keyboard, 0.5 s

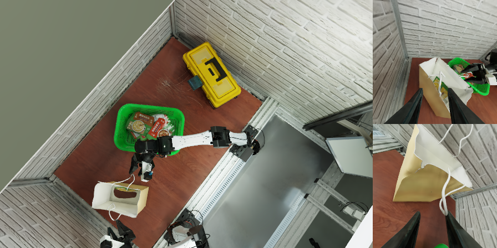R -248 1218 -26, -57 41 -71, -74 -63 24, 44. L -306 1098 -249, -55 35 76, 75 -20 64, 46. Camera 1443, 0 98 17, 100 0 0

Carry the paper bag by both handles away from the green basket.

R> d9 r8 w11 L> d8 r4 s12
